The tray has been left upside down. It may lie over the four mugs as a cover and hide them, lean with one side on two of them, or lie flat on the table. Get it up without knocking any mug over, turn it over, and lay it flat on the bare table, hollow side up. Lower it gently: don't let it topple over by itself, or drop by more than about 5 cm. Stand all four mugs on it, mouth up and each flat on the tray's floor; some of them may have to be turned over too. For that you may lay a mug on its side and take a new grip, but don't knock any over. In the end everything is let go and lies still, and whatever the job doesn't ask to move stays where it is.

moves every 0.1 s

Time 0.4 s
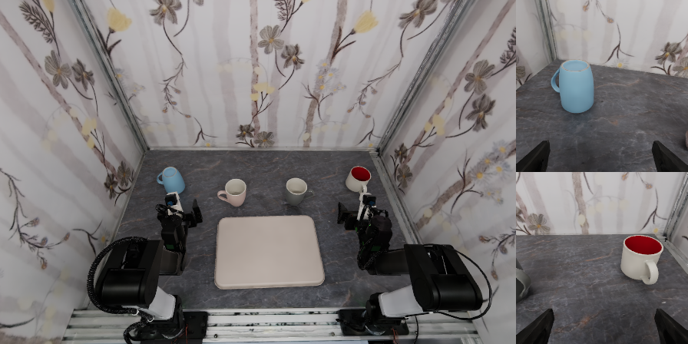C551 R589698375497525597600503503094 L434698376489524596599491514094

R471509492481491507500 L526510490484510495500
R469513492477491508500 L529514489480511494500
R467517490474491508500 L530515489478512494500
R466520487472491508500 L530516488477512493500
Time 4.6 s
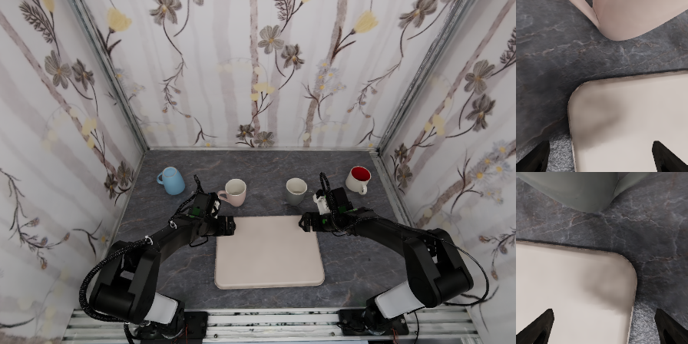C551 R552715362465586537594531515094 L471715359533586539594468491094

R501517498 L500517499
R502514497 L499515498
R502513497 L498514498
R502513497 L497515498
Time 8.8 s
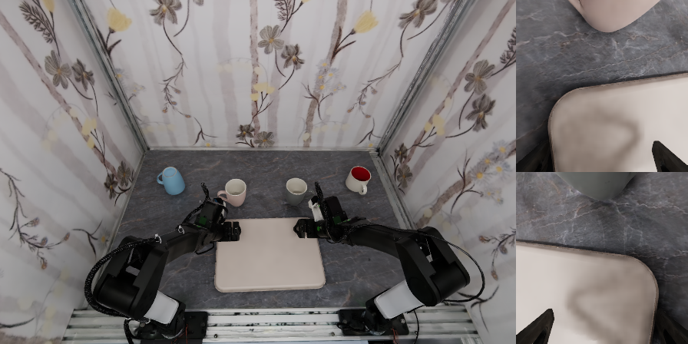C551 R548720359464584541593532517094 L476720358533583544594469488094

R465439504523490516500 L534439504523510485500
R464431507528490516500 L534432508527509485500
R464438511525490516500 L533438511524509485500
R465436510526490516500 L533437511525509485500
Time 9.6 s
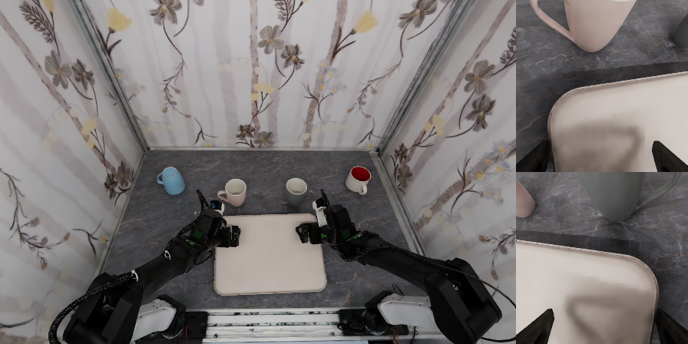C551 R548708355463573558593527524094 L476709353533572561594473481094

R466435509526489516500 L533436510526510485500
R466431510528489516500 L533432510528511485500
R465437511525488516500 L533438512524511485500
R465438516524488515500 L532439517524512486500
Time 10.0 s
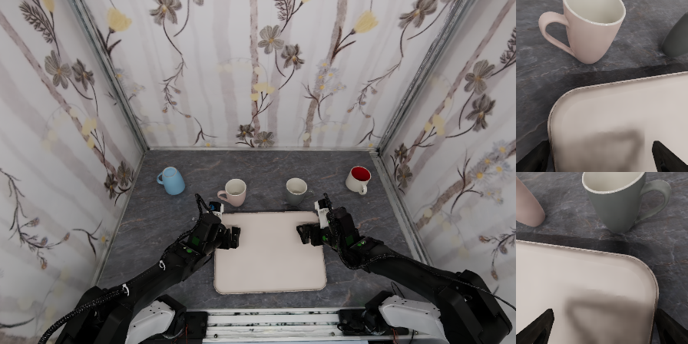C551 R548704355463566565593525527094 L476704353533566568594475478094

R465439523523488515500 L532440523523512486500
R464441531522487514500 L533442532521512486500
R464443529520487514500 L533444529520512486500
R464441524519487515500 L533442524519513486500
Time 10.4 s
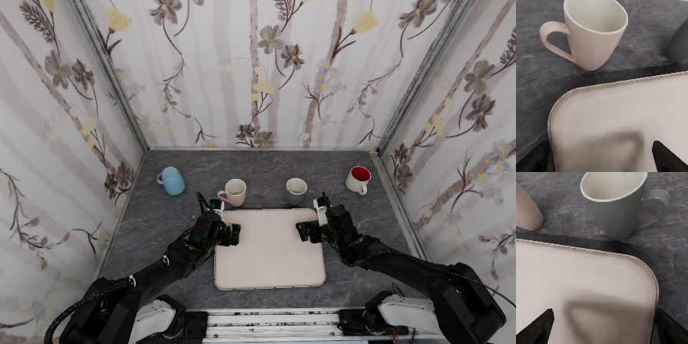C551 R548705358464566566593524528094 L476705356532565569595477478094

R464437520520487515500 L533438519519513485500
R465437517520488515500 L533438517519513485500
R465439517519488515500 L534440516518512485500
R464440526519487515500 L534441526518513485500
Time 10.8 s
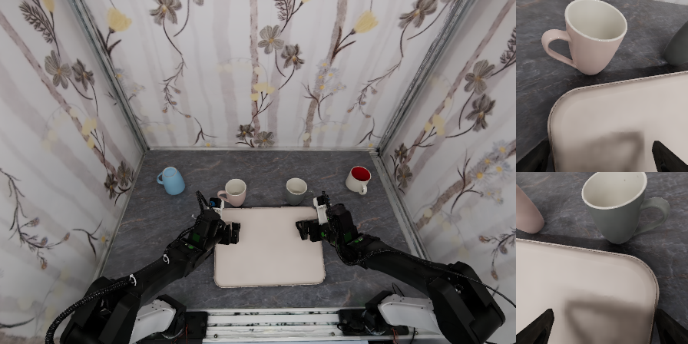C551 R548703360463564568593523528095 L476703358532563571595477477094

R464442534518487515500 L533444534517513486500
R464450538516487514500 L533451538515513487500
R464465532510486513500 L534466532510515488500
R464473525506485512500 L535475526506515488500
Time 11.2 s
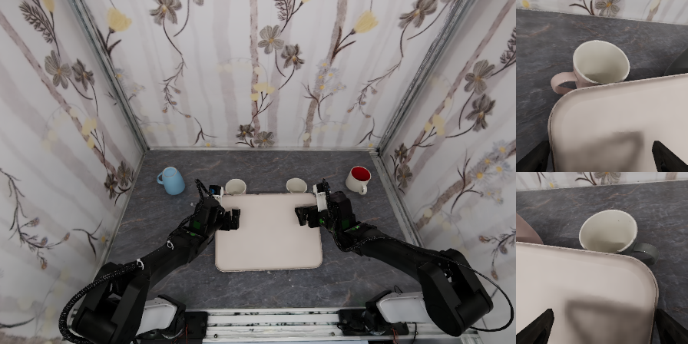C551 R547699371464559572593522528095 L475699369531559575595478478094

R464479517503485512500 L535480519503516487500
R464481512501485512500 L535482513501516487500
R465483506500485512500 L535484507500516487500
R465486501498485512500 L534487503499515488500
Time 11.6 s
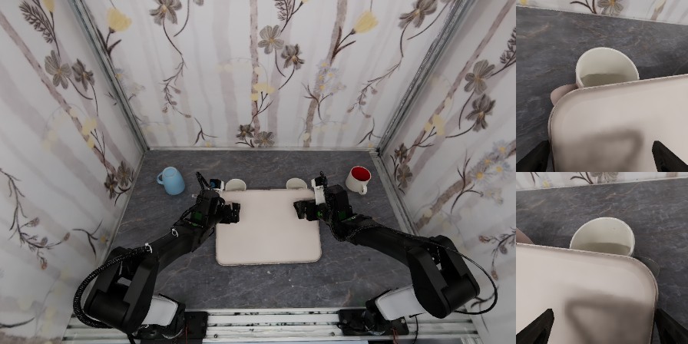C551 R547700377465561571594523527095 L475700375531561573595477479094

R470490498498486511500 L530491499497514489500
R474494496497487509500 L525495497496513491500
R483497495497490507500 L517499495496510493500
R490500494496492505500 L510501494496508495500
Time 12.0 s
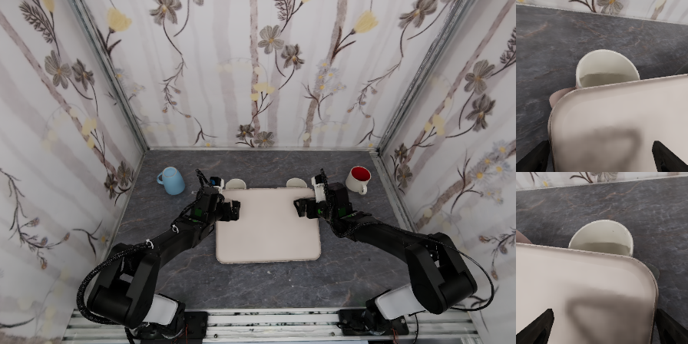C551 R547699378464562569593524527095 L475700376532562572594475478094

R495502495496494504500 L505503494496506496500
R498504495496496503500 L501505494495504497500
R502505495496498501500 L498506494495502498500
R504506496497499500500 L495507494495500499500
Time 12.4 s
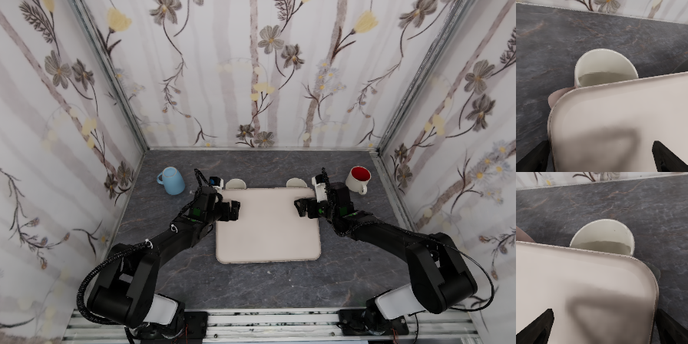C551 R547699378461562568592526529095 L475700376535562571594474477094

R507507496497501499500 L493508494495499500500
R510508497496502499500 L490509495495498501500
R512509497496503498500 L489510494495498502500
R515510497496504497500 L487511495495497503500
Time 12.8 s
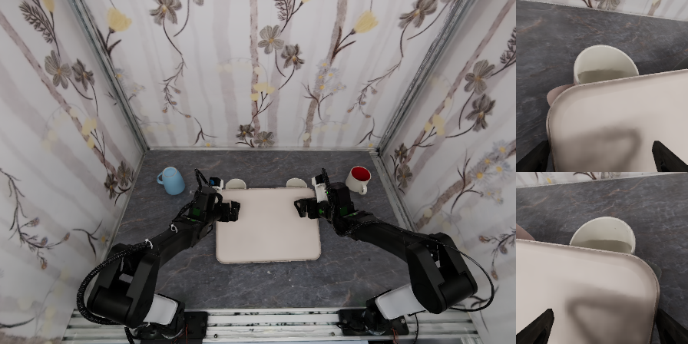C551 R547700378461563567592526529095 L475700375535563569594474476094

R514509498497504497500 L487509496496496502500
R513507499498504497500 L487507497497496502500
R513506500498504498500 L488507498497496502500
R513506500498504498500 L488506498497496502500
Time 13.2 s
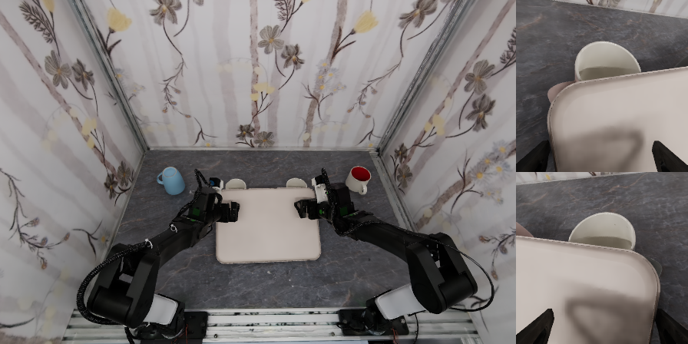C551 R548701377461564566592526529095 L475701375535564569594474477094

R513506500498504498500 L488506498498496502500
R512505500499504498500 L488506498498496502500
R510505500499503498500 L490505498498497502500
R507504499499503498500 L493504498499498502500
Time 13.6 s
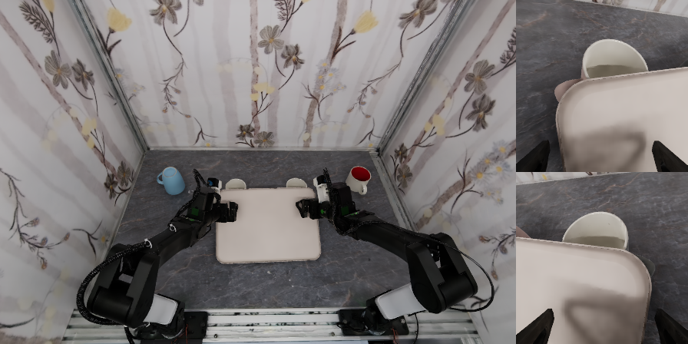C551 R549701377462565566593526527095 L473702375533565568594474478094

R505504498 L495503498
R504503498 L497502498
R502502499 L498502498
hold
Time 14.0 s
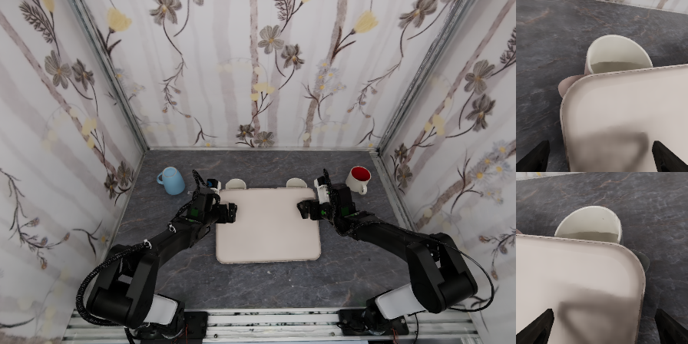C551 R551702377464566566593525526095 L472703374532566568595475479094

hold
hold
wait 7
R503491501 L498491501
R506483501 L496485501
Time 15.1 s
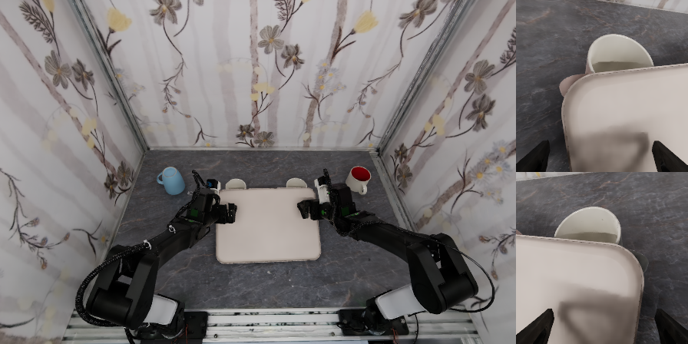C551 R551702377465566566594525525095 L472702374532566568595475479094

R514478503501501500500 L491480500498502497500
R520474508501502499500 L487478500496504495500
R526477513500503498500 L486480500494508492500
R529482515500504496500 L489484497492512489500
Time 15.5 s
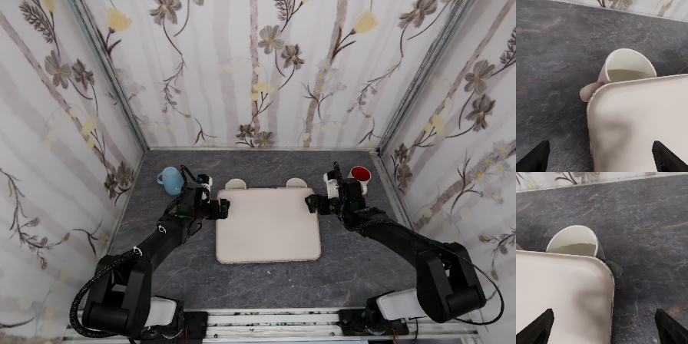C551 R559695379469565569595524520095 L465697375534566567594471480094

R533490516499505495500 L493493494490516486500
R536496516498506495500 L495499491489519483500
R538498519498507494500 L499504491488522481500
R539501521498507493500 L501507490488523480500
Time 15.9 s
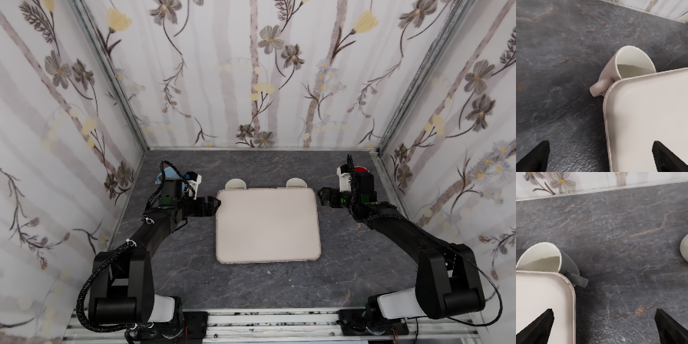C551 R571693384478567571597520511095 L458697375550566556586457473094

R539505522497507493500 L504504490489524478500
R540507522497508492500 L506501490490524477500
R541506523497508492500 L507500490491523476500
R541506524497508492500 L508500489491522475500
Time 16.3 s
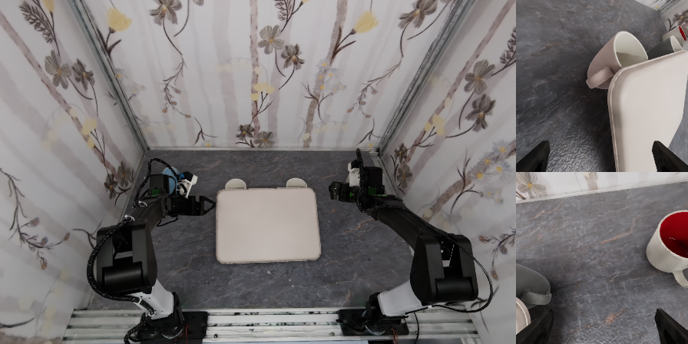C551 R584694390489569571599515500095 L456700375570560539572440464094

R542506524498508492500 L510500488491521473500
R542507524497508492500 L510499489491519472500
R539508522497507492500 L511498489491516472500
R535506520498506493500 L511496489491512474500
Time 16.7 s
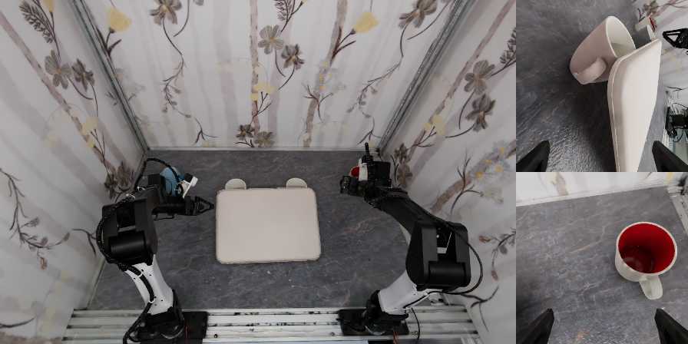C551 R597696396501571571599508491095 L457703374586547522552426457094

R529506516498505494500 L510493489491509476500
R519505512498502495500 L509490491493505481500
R516504512498502496500 L507490494493503483500
R515504511498501496500 L506491495493501484500
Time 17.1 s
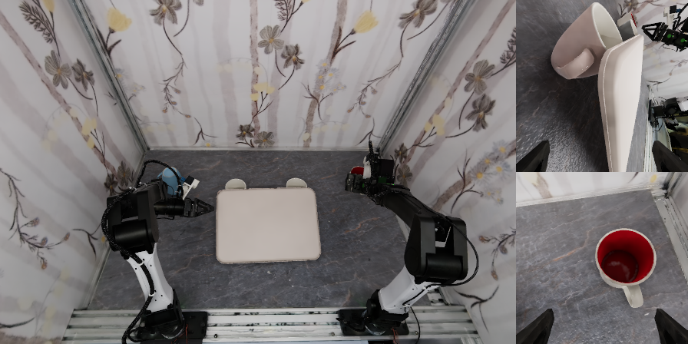C551 R602696399506571570599505487095 L459704372592537514539419456094

R516505511498502497500 L504493498492500484500
R515506509498502497500 L504495498492499485500
R513506509498501497500 L503494499492499486500
R512505509498501497500 L503493500492499487500
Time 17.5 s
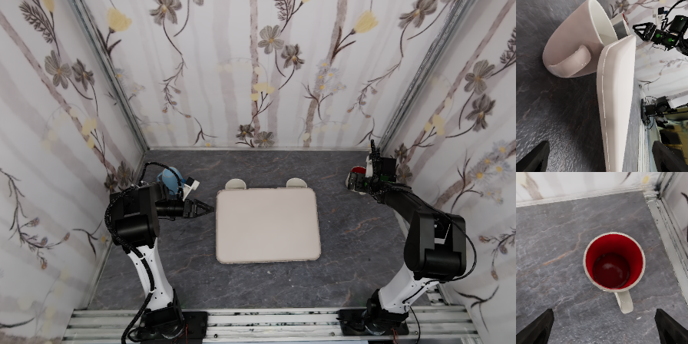C551 R606697401509571569599503484095 L460704372595531511532416457094

R512504509498501497500 L502493501492499487500
R512505509498501497500 L503494500491498487500
R509505507 L502494499491498489500
R507506506 L502493500492497490500
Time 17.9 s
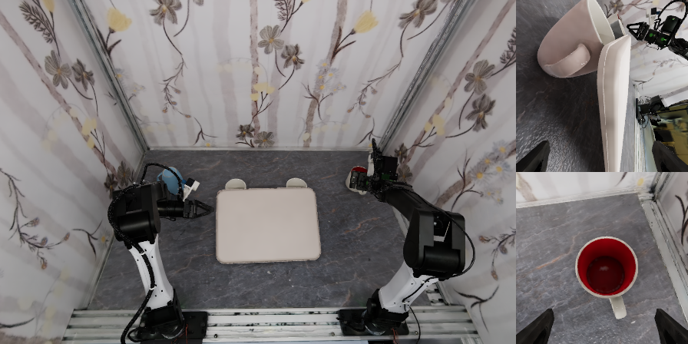C551 R608697402511571569599501483095 L460705371596526509528414458094

R505505505 L501492501493497491500
R504504505 L501492502493497492500
R504504505 L501493502492497492500
R504504505 L500495501493497494500
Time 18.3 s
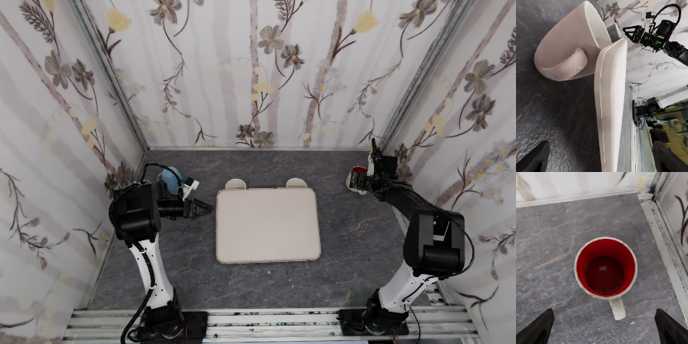C551 R609697402511572569599501483095 L460704372597523510525412460094

R504504504 L500496499494497495500
R502503501 L500497499495498497500
R501502500 L501498498496499498500
L501500498
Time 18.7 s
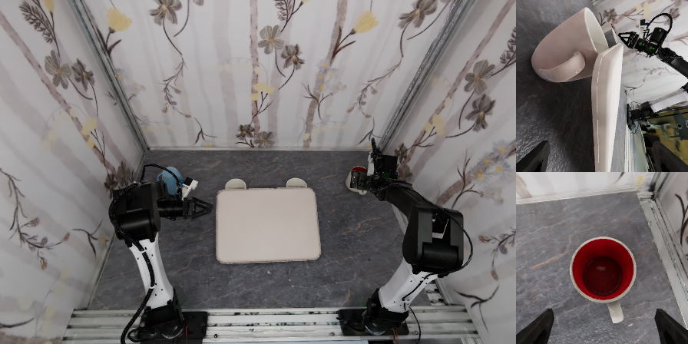C551 R610698403512572568599500483095 L460702372597520511522410463094

L501501498
L501502499
L500502499
L500502499
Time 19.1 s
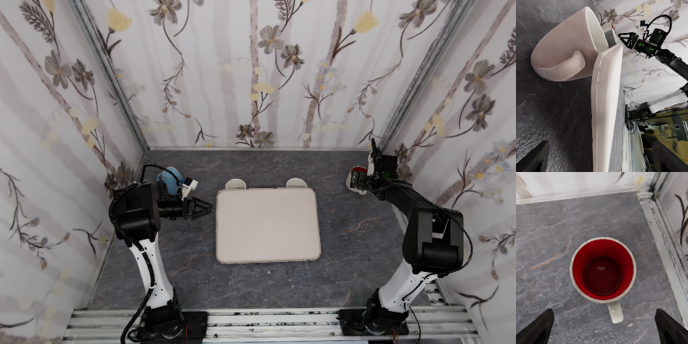C551 R610698403512572568599500484095 L460702372598519511522409465094

L500502499
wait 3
L504502500501501501460
L508502500501501501460
L515503501501501501478
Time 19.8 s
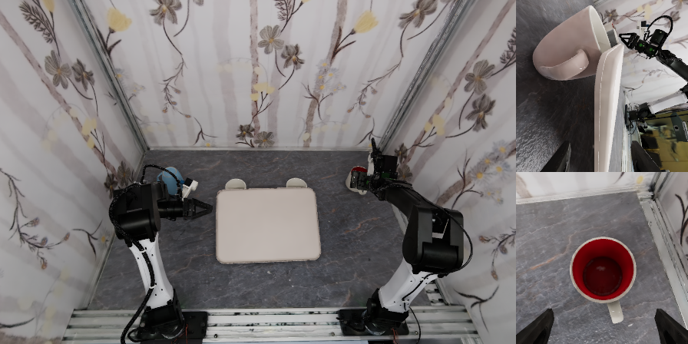C551 R610698403512572568599500484095 L460704372597519511522408467055

L519503502
L524499505504501501500
L523493509507500501500
L515489511509499501500
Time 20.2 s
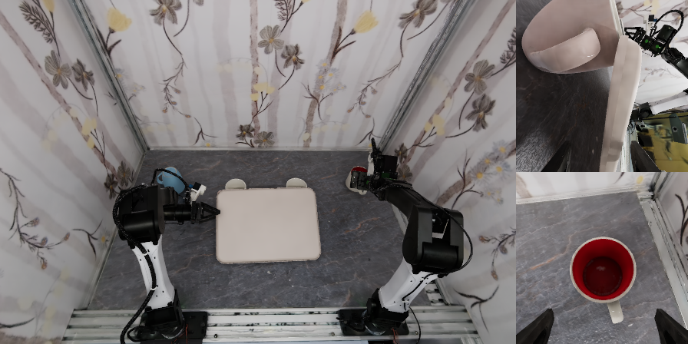C551 R610698403512572568599500484095 L467707370597521509523407471054

L512489512509499500500
L511489512508499500500
L512490510507499499500
L511488508508500499500
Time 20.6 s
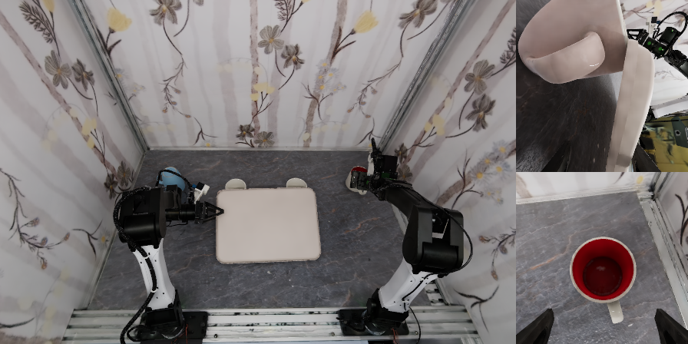C551 R610698403512572568599500484095 L470709371597522510524407471054

L510487509509500499500
L509486509509500499500
L511486508508500499500
L513486507509501500500
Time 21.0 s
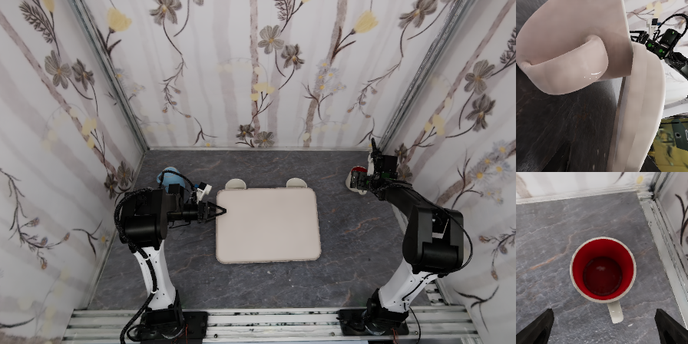C551 R610698403512572568599500484095 L472709372597521511523407472054

L510486507509501500500
L507486507509501500500
L504486507509500500500
L503486506509500500500
